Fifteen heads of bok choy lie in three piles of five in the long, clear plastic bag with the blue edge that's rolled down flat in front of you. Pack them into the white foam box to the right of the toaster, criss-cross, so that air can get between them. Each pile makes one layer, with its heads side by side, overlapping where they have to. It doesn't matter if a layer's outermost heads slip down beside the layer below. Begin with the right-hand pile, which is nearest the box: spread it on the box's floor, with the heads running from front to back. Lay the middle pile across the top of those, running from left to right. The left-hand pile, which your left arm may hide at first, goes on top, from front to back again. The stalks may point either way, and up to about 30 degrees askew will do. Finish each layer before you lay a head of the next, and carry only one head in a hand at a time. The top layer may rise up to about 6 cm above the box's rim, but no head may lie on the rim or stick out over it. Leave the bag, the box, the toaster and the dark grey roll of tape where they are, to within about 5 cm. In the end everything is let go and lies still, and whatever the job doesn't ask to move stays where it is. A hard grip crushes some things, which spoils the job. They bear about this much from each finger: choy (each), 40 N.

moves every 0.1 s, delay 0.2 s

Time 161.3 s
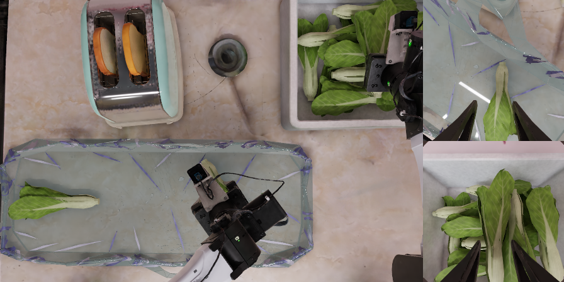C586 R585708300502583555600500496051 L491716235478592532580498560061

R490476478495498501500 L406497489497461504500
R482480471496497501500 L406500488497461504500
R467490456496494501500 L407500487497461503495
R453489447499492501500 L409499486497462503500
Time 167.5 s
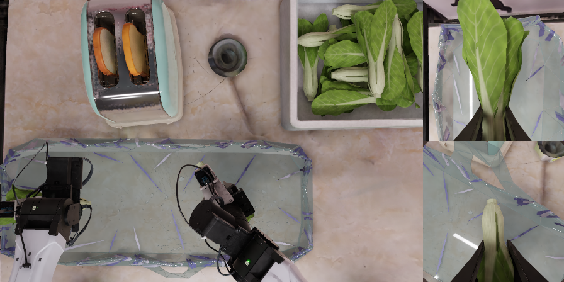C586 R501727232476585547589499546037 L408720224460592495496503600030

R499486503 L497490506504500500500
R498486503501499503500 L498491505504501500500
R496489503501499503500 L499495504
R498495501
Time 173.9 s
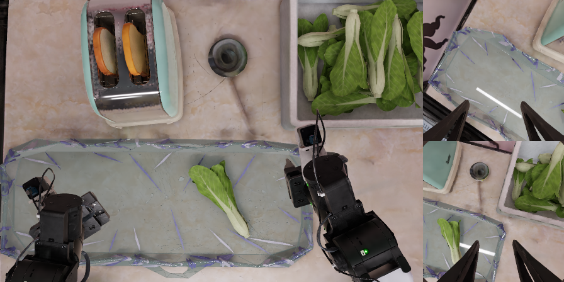C586 R539700243485585551596501528057 L422703229477592531583502555088

R460524439502496502500 L506502502
R461523442502496502500 L504501501
R463522444502496502500 L503500501
R468520452502495501500
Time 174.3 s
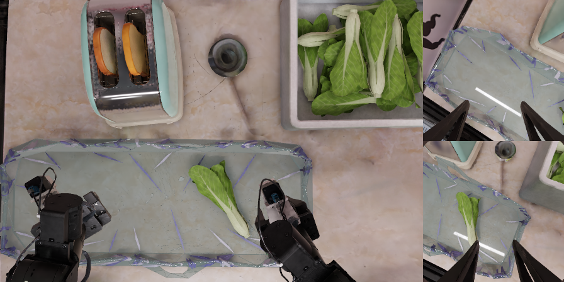C586 R526708220478585548592501540057 L424704230480593531584500554088

R474519458501495499500
R485511476
R494506491
R500505501501504500500
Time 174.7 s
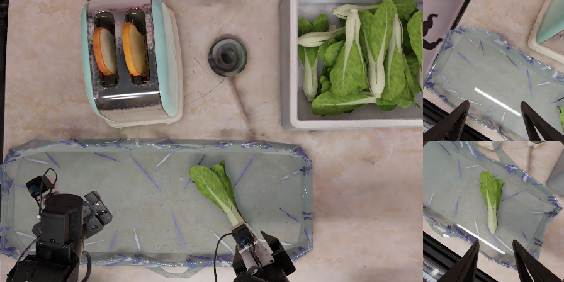C586 R517713204473585545586501550057 L424704230480593532585499553088

R502505502501503499500
R502505502
R502505501
R502505501
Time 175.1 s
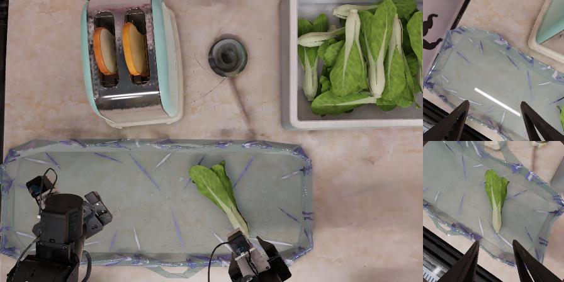C586 R516713203472584546587501549057 L424704230480593532585499553088

R501504501
R501504501
R500503500
hold
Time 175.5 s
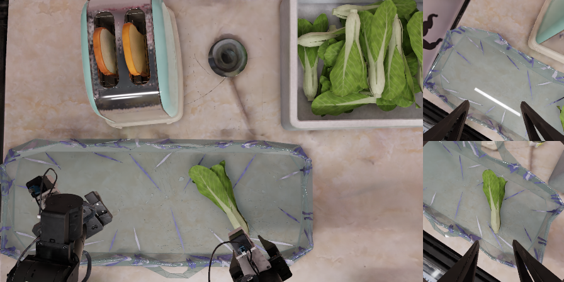C586 R517714204474584547588500548057 L424704230480593532585499553088

hold
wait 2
R491507509501498502500
R482513519503496505500
R478527527503496505500
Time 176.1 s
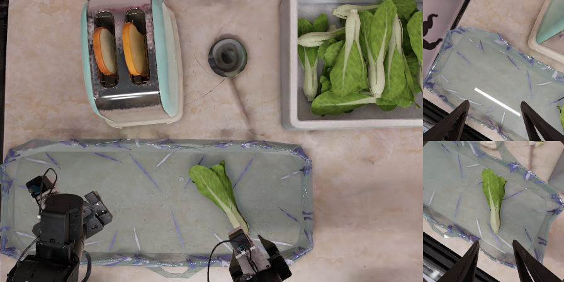C586 R517715204474584548588500547057 L424704230480593532585499553088

R477534532503495505500
R477536529502496504500
R478533527501496504500
R480527521501496504500
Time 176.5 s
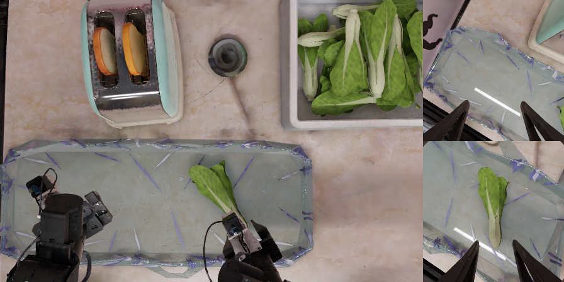C586 R513728213475584548588499547057 L424704230480593532585499553088

R483524518501497504500
R487518513501497503500
R489515510500497502500
R492510507500497502500
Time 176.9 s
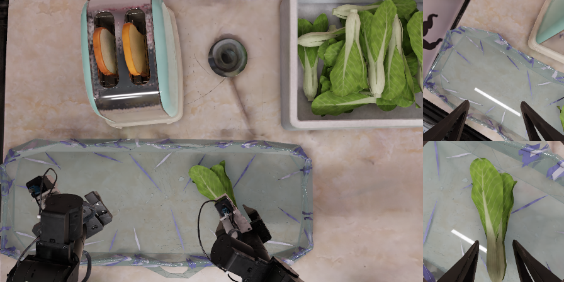C586 R510738218475584548588499547057 L424704230480593532585499553088

R494508504500497502500
R495507501500497502495
R497508500499498501495
R498507499499498500491
